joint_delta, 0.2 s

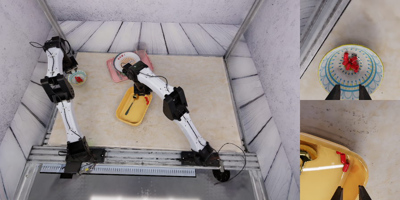R joints 46 142 138 -90 12 41, 348 -5 96, 10 -20 -98, 7 -98 20, 19. L joints 17 145 144 -80 0 -19, 494 464 106, 16 5 -99, 60 -80 5, 22. Camera -165 -37 951, 48 1 -87, 3 -100 1

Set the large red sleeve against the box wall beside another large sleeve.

R497503463564504477499 L500500500500500500501
